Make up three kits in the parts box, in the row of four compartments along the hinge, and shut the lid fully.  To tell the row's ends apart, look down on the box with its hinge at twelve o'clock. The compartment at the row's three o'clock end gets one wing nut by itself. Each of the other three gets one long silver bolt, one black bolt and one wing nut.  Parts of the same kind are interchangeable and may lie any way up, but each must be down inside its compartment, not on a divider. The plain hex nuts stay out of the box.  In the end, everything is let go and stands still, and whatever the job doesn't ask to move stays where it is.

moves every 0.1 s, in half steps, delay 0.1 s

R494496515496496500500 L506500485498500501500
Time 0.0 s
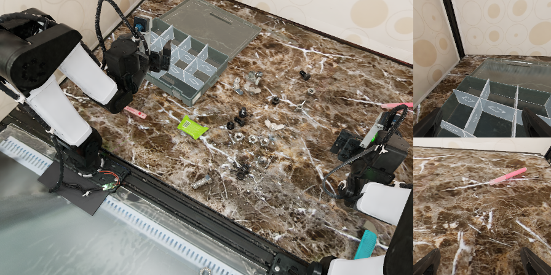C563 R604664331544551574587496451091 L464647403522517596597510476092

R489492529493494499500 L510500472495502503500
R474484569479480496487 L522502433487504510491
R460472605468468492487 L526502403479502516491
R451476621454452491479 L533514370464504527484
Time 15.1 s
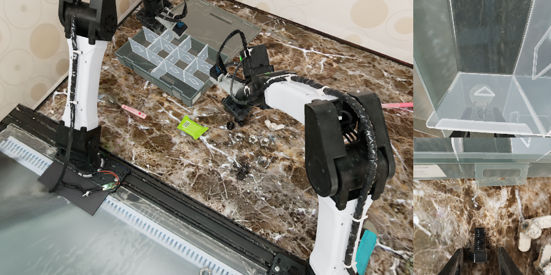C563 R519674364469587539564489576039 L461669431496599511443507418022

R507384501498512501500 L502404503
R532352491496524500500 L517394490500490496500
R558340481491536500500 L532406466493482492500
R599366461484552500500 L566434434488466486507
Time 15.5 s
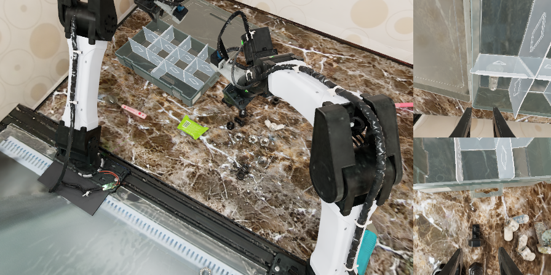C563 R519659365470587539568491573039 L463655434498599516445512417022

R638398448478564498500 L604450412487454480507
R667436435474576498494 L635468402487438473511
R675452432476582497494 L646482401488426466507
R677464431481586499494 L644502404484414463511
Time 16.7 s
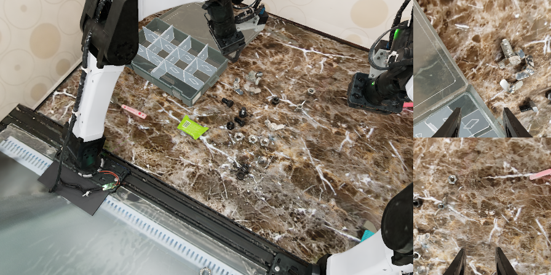C563 R594641342510593536595501469032 L521653392524597508540498408047

R589500471506530494500 L588520476490460478500
R563496481506520494500 L564526487492472486500
R546500484504514495500 L550532495492482490500
R526500490502508495500 L533532502495488496500
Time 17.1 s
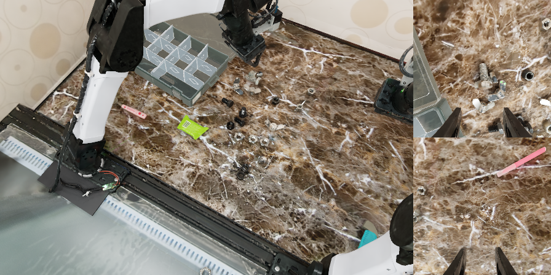C563 R607641338517592536589502455032 L532652386532594510555490417047

R514502492 L525526509496494497500
R508500493 L521520509
R508502493 L521518509
R508502493 L520518507
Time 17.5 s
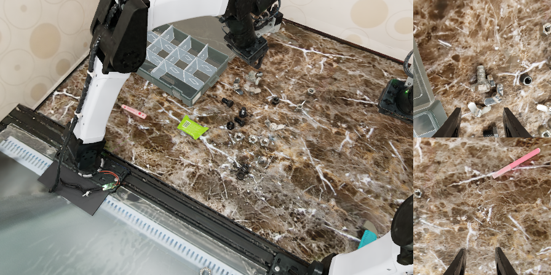C563 R609641338517591537589502454032 L533654386532594510559489420047

R508502493 L520518507
R506500494 L517518506
R506498494 L511510503
R504494495 L509500500
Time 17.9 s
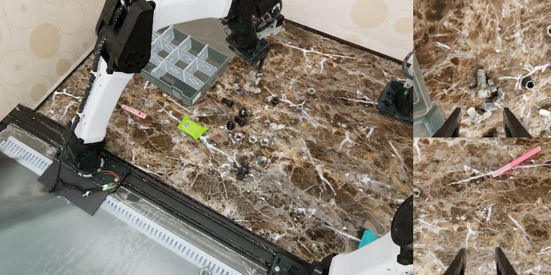C563 R609642338518592536589501454032 L535656387531595509559488420047

R503494498 L507494501
R502494499 L504496500
R502496499
hold
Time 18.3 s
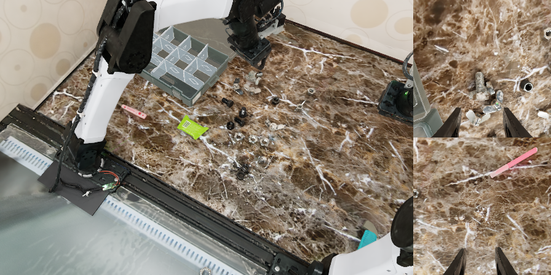C563 R609642338519591536588500453032 L536656387533594510558488420047

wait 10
L501514497
L502526495500498500500
L502546495
L503556496502496499500
L506550503
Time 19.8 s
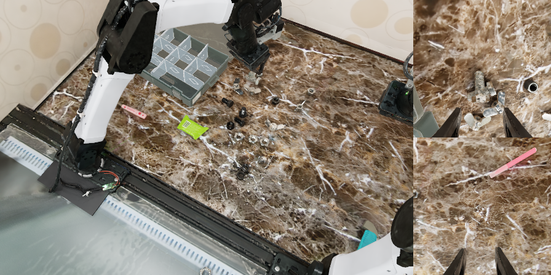C563 R610642337519591536588500453032 L535661386532595508558488420047

L510540506504496495500
L510528510504496495500
L508522507
L506516506
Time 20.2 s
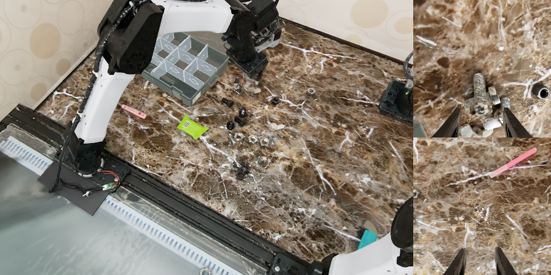C563 R610642337519591536588500453032 L536667386533594509559487420047

L502512503
L501510502
L499510503
L498510501
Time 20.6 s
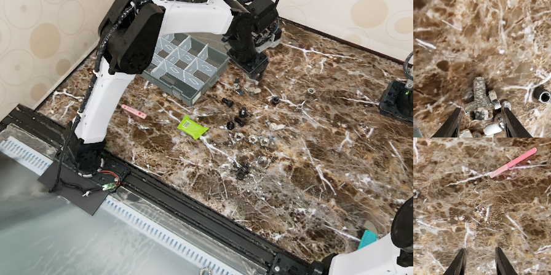C563 R610642337519591536588500453032 L537667386534593510559487420047

L497510502
L497508499
L498504501
hold
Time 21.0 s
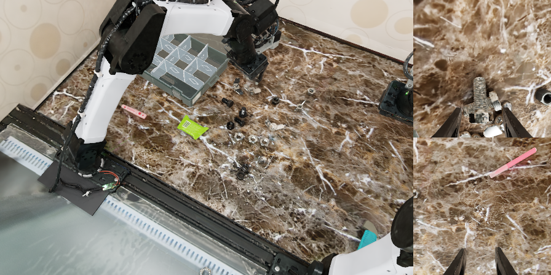C563 R610642337519591536588500453032 L537668386533594510559487421047

hold
hold
L501500502500500500468
L501498502500500500468
L500498500500500500482
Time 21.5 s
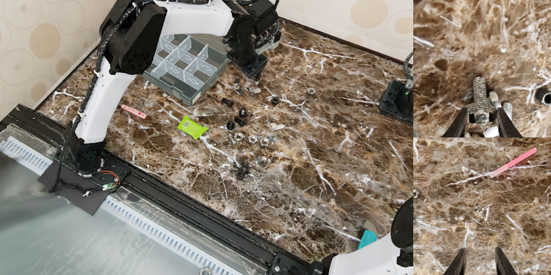C563 R610642337519591536588500453032 L537669386533594510560487421030

L500498500500500500489
L500498500500500500489
L500498500500500500489
L500484500
L500468500
L500424500501504502490
L501382502503508501490
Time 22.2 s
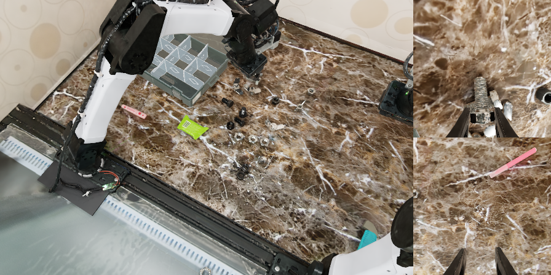C563 R610642337519591536588500453032 L536668386532594509560487421027

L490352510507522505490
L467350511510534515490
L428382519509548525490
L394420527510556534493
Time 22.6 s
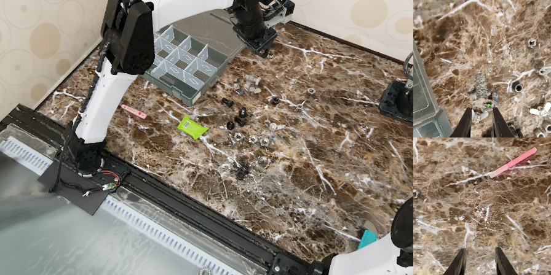C563 R610642337519591536588500453032 L539644389536592513551492415019

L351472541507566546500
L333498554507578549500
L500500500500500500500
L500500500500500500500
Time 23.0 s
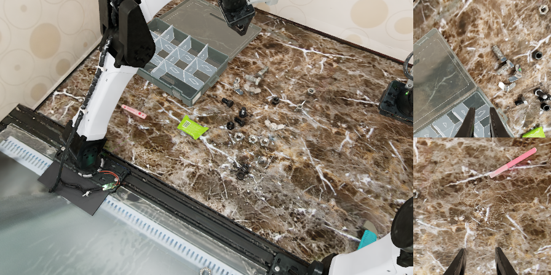C563 R610642337519591536588500453032 L522636399525596512530504405015

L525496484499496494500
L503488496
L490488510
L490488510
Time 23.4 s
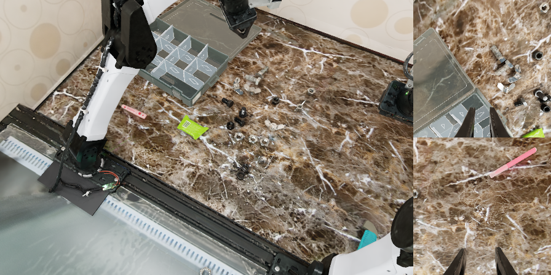C563 R610642337519591536588500453032 L525637396525596512531504405015

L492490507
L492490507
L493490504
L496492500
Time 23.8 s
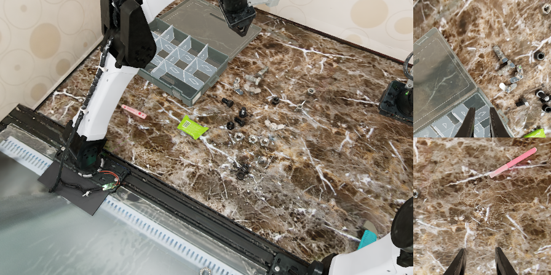C563 R610642337519591536588500453032 L525637398526596512532504405015

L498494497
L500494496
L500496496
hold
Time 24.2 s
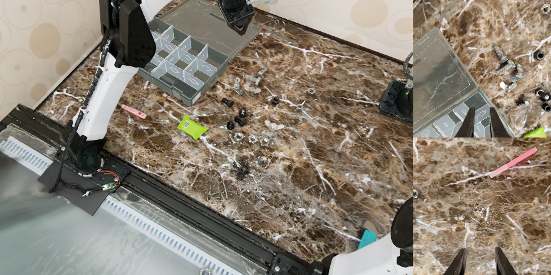C563 R610642337519591536588500453031 L524636398526596512531503405015

hold
L510504494500494500500
L521508488499490498500
L542524486497476495510
L561542487496462493510
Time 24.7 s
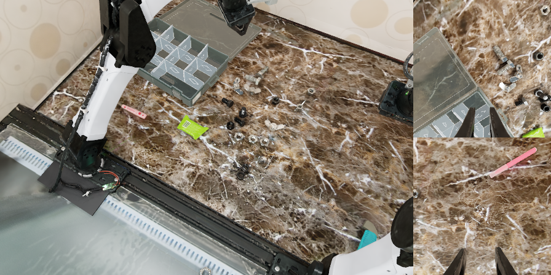C563 R610642337519591536588500453031 L525636397526596512533502406017

L573564491492446490516
L574582502491432489510
L569592512489426488509
L566590520491424484500
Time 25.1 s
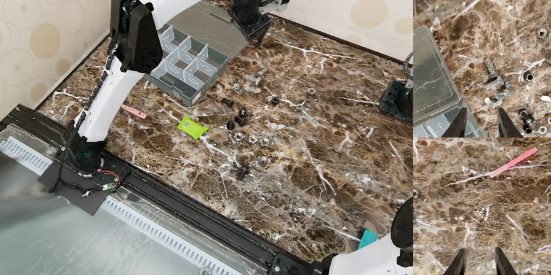C563 R610642337519591536588500453031 L534643394528595512552496415034

L563578522494434485500
L557570521497442486500
L546552518500458488500
L537536516502468492500
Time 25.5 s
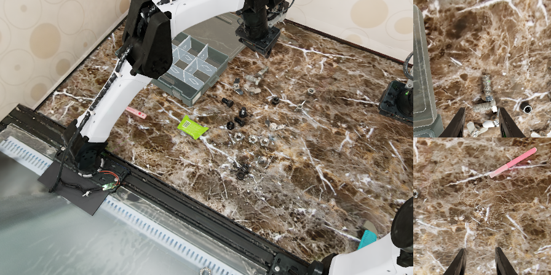C563 R610642337519591536588500453031 L542655395528595515574488434037

L526520513505480493500
L519514510505486497500
L516510507505492497500
L512510505504494500500
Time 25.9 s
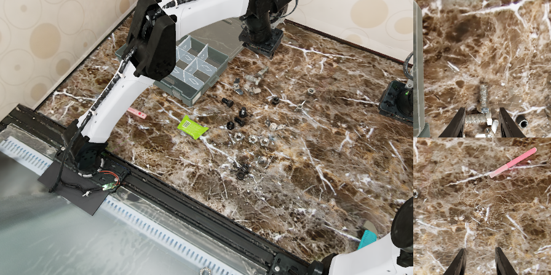C563 R610642337519591536588500453031 L544657397530594517579486441037

L512510505504494500500
L511510503504496500500
L511508503
L506504503
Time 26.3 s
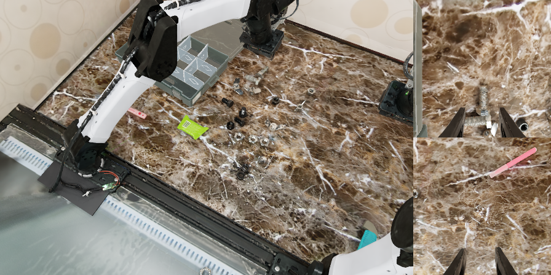C563 R610642337519591536588500453031 L545659397529594518580486442037

L505500504
L500498504
hold
hold
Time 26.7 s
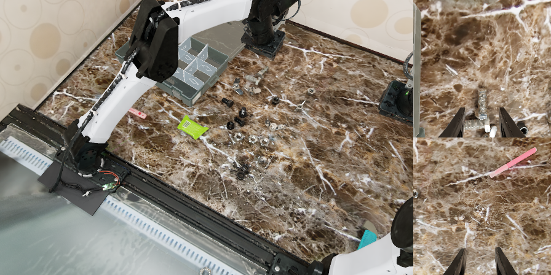C563 R610642337519591536588500453031 L546659397530593520581487442037

hold
L503512494
L508524489
L507550487499500503500
L504570486
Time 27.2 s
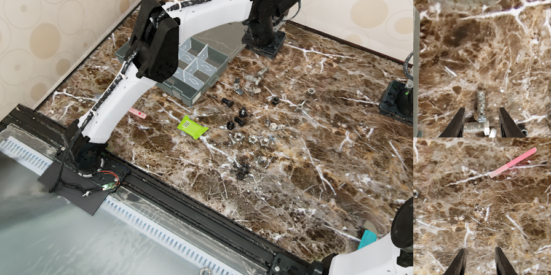C563 R610642337519591536588500453031 L547660397530593520581487442037

L501568490
L503560496
L503540501
L505526502
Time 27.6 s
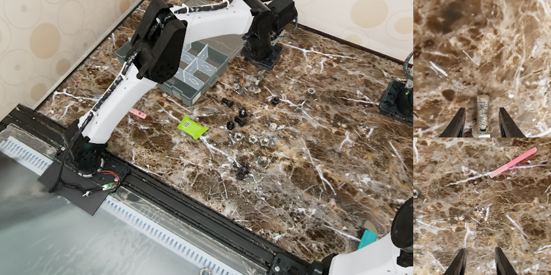C563 R610642337519591536588500453031 L546671395528594519581488442037

L503516501
L501512497
L495514496
L493516495
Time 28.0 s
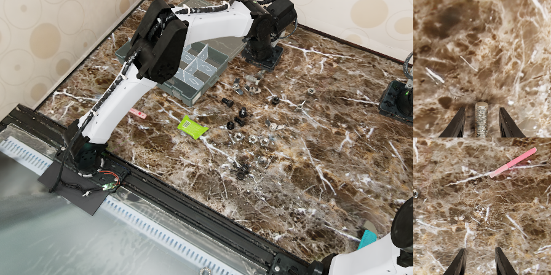C563 R610642337519591536588500453031 L548671396530593521580487442037

L492516493
L492516493
L492512493
L497506495
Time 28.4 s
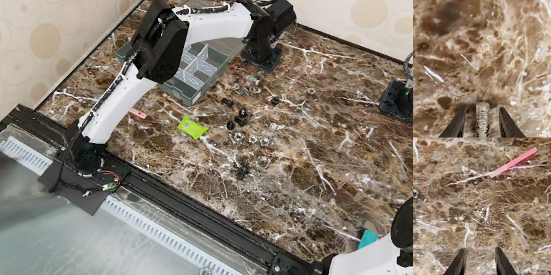C563 R610642337519591536588500453031 L547673396529593520581487442037

hold
hold
hold
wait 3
L500500500500500500471
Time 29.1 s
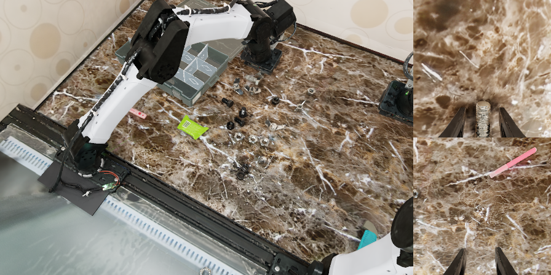C563 R610642337519591536588500453031 L547673395529594520581487442037

L500500500500500500471
L500500500500500500484
L498500501500500500493
L498500501500500500494
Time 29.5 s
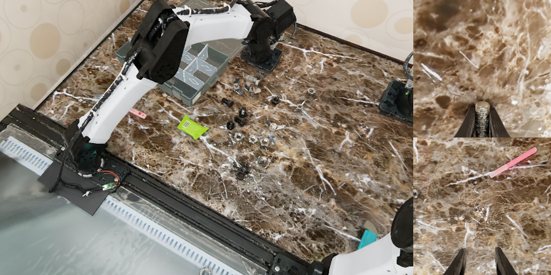C563 R610642337519591536588500453031 L547673395529594520581487442015

L498500501500500500494
L496486500
L494474497
L483436491498496501490
L472398483496492500490
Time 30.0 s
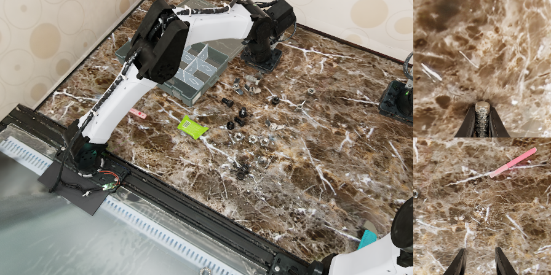C563 R610642337519591536588500453031 L547673395529594520581487442015

L451358482488474500490
L441322485486460496490
L418318497483444491490
L395338504480432493490
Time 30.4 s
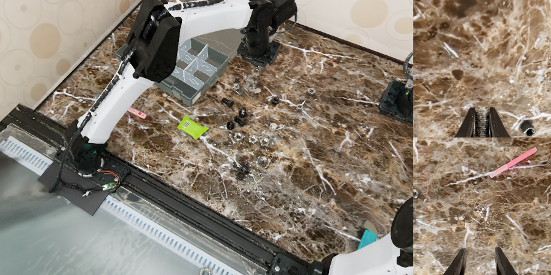C563 R610642337519591536588500453031 L542662392524596516587487453015

L363386512474422498490
L350426519470416500490
L349462525469410501490
L354476526469408501490
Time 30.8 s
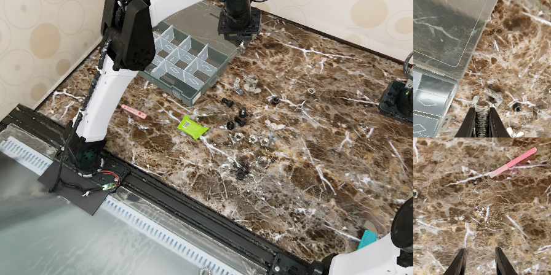C563 R610642337519591536588500453031 L523647396518597515598484489015

L363482537473406501490
L367486544475406500490
L368490551479406500490
L367496553481408503490
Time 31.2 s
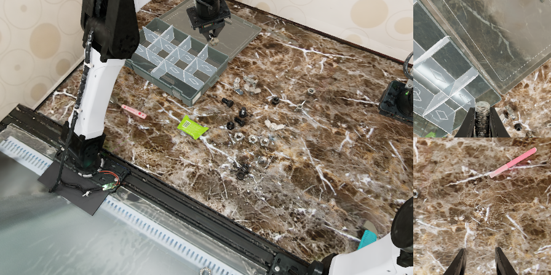C563 R610642337519591536588500453031 L502649406509599510592488537015

L378502552484420504490
L390510550484430504490
L414514543487448505490
L428516535489460504490
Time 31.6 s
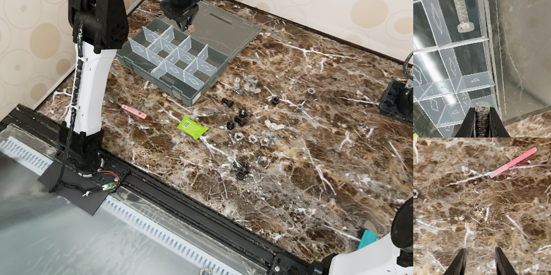C563 R610642337519591536588500453031 L484650417504600507570492571015

L449508519491474505490
L461500508493482504490
L475492500495490503490
L482492496495494503490
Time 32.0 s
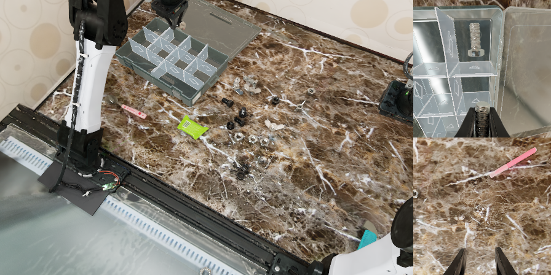C563 R610642337519591536588500453031 L478653422503600505560494580015

L484492495495494503490
L484492493495496503490
L483492494495496503490
L483492494495496503490
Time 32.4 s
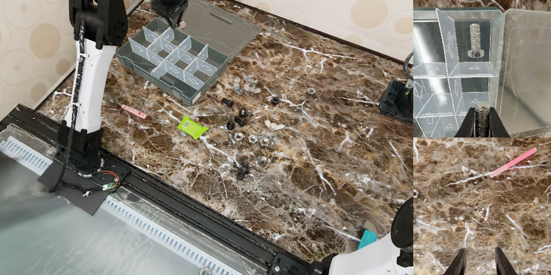C563 R610642337519591536588500453031 L477653422503600505559494581015

L485494494495496503490
L488498495
L495500496
hold
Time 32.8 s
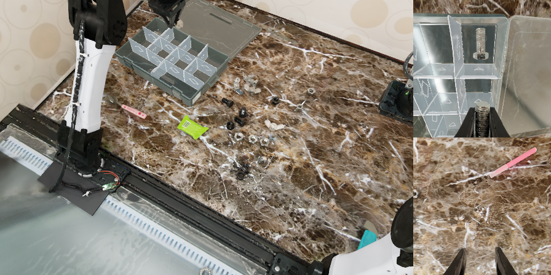C563 R610642337519591536588500453031 L475652422501600503558496582015

hold
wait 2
L500514504
L497530506
L497558506
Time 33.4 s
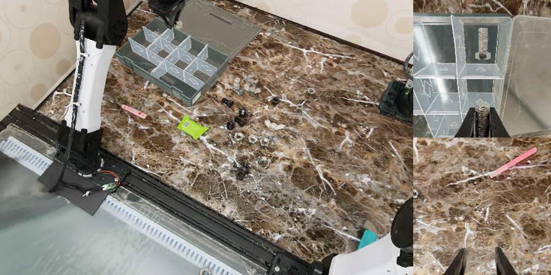C563 R610642337519591536588500453031 L475653421501600502557498582015

L496578505
L500570509
L503554514509502495490
L507534517510502494490
